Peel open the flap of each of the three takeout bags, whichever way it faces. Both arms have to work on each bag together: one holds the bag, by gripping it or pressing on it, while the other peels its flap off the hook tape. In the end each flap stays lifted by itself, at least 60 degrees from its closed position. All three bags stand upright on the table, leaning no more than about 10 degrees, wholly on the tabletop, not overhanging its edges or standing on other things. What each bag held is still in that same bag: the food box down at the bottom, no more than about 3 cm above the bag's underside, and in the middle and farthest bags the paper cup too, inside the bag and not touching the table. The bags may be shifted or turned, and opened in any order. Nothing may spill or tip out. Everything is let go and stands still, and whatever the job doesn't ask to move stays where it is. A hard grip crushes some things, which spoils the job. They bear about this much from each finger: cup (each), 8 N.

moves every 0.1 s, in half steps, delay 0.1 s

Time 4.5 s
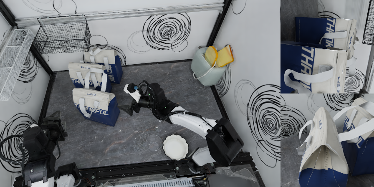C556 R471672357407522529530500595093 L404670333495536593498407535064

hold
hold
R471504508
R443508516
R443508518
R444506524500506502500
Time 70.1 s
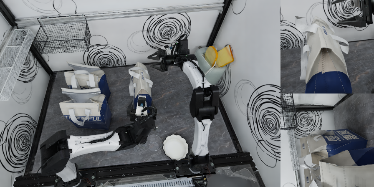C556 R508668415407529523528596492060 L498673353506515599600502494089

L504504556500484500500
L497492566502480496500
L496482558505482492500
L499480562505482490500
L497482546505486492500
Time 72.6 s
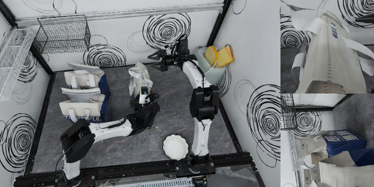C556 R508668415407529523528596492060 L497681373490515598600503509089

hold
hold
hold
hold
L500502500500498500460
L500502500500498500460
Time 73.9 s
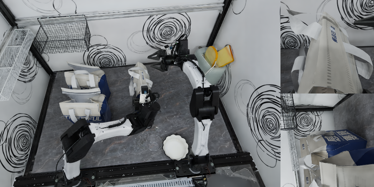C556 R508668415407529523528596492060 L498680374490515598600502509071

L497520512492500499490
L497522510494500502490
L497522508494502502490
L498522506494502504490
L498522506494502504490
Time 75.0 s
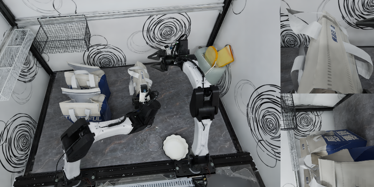C556 R508668415407529523528596492060 L498680375490517598599500510071

R478508496 L498518502
R456516493 L498518502
R449516490500502500500 L498518502
R445500490 L498518502
R460476495508502503500 L498518502
R472464496510502503500 L500518500496502506490
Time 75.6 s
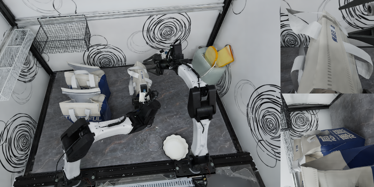C556 R502675414407530522528595488060 L497680375489517598599499511071

R473462492508500501500 L502518498496502506490
R469460488510498501500 L504518496496502506490
R467456486510498501500 L504518496496504506490
R465454485508498501500 L506518494495504508490
R463450483508496501500 L506518494495504508490
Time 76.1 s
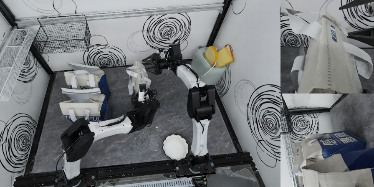C556 R500675416408530525528595487060 L496680376488517598599498512071

R463446481508496503500 L509520493495506508490
R461444479508494503500 L511520493495506508490
R459440479508492505500 L513520491495506510490
R458436477510492505500 L513520491495508510490
R458434477510490505500 L515520491495508510490
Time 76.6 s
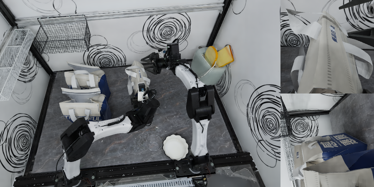C556 R499674416409532527529595486060 L495680376487516598599497514071

R460434475508490505500 L517520491495508510490
R458430473508490505500 L517520489495510510490
R460430475508490507500 L515520491495508510490
R464428475507490509500 L515520491495508510490
R461422479509490515500 L515520491495508510490
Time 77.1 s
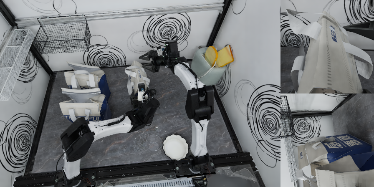C556 R496669417409531528529595487060 L495680377486516598599497514071

R457414481510488521500 L517520491495510510490
R455416487512490525500 L515520491495508510490
R449416490514492529500 L515520491495508510490
R449404488518490525500 L517520489493510510490
R453404484516490521500 L513520489495508508490
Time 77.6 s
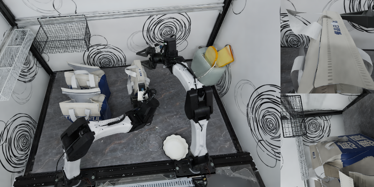C556 R491662417406522528520597488060 L495680377487516598599498514071

R477406488513494513500 L509518489495506508490
R491400491513494511500 L509518489496504506490
R509404487512500507500 L507518490496504506490
R525422484504506502500 L505518490496502506490
R548430479500516500500 L505518490496502506490
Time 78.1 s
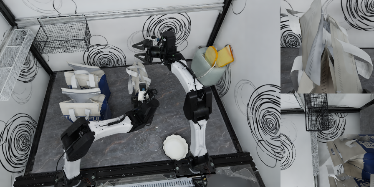C556 R487649416405514527513599495060 L496680377488516598599500512071

R564408475502524500500 L505518490496502504490
R579384468508530503500 L505518490496502504490
R581376464510532503500 L505518490
R554408470508524503500 L505516490
R529446482504514500500 L505516490
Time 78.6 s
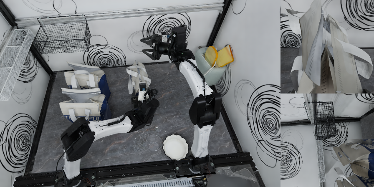C556 R499636413409514539512599492060 L496680377489516598599500512070

R511480491500508500500 L505516490
R504494494 L505516490
R504492494 L505516490
R503486492 L505516490
R503484492 L505516490
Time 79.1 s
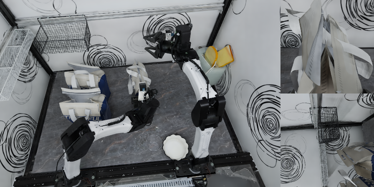C556 R502634413411514543511599491060 L496680377489516598599500512070

R503482490 L505516490
R501482490 L505516490
R501482490 L505516490
R501488492 L505516490
R498494496 L505516490
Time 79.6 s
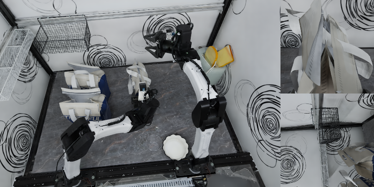C556 R502632412411513544511599492060 L496680377489516598599500511070

L505516490
R498504502 L505516490
R498504502 L505516490
R498504502 L505516490
R498504502 L505516490
R498504502 L505516490
R498504502 L505516490
R498504502 L505516490
R498504502 L505516490
R500504502 L505516490
R500504504 L503516490
L505516490
L503516490
L503516490
L503516490498502504522
L503516490496502504522
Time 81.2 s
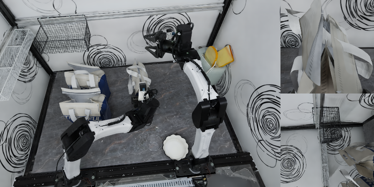C556 R502631412411513544511599492060 L496680377489517598599500511071

L503516490496500504520
L497490492
L494462494511494491500
L494458498511494489500
L490432493513492487500
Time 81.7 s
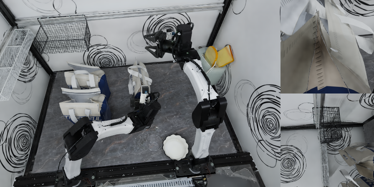C556 R502631412411513544511599493060 L498688376491522597599507507091

L491410489511494487500
L492392471511494487500
L497380458509496489500
L500384440507496490500
L499396428504496494500
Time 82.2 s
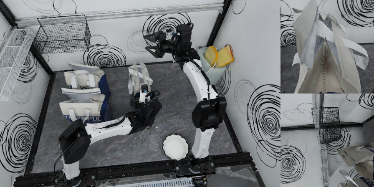C556 R502632412411513544511599492060 L498676371491519598600502509091

R500496498 L496410423
R500496498 L490416423
R500496498 L484438451502494500500
R500496498 L480458476502494500500
R500496498 L476476496502492500500
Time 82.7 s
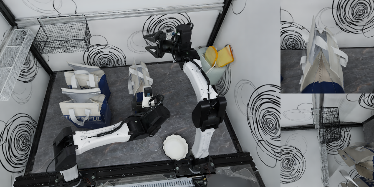C556 R502632412411513544511599492060 L502662357493518598600500507091

L482480503502494500500
R500496498 L484478503
R500496498 L488476503
R500496498 L488476503
R500496498 L490478503
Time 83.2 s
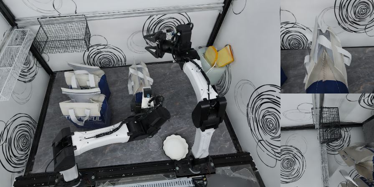C556 R502632412411513544511599492060 L500662356491518598600502509091

L492482503
L496492502
hold
L504504500
L504504500
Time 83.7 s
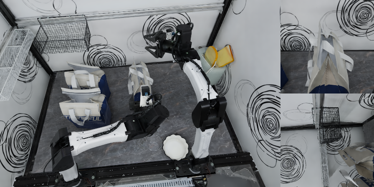C556 R502632412411513544511599492060 L499659357490516598599500510091

L504504500
L504504500
L502504500
L502504500
L502504500
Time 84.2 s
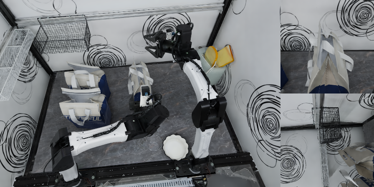C556 R502632412411513544511599492060 L499659357490516598599500510091

L502504500
L502504500
L502504500
L502504500
L502504500
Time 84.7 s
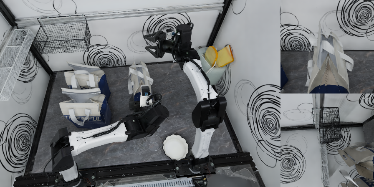C556 R502632412411513544511599492060 L499659357490516598599500510091

L502504500
L502504500
L502504500
L502504500
L502504500
L502504500
L502504500
L502504500
L502504500
L502504500
L502504500
L502504500
done
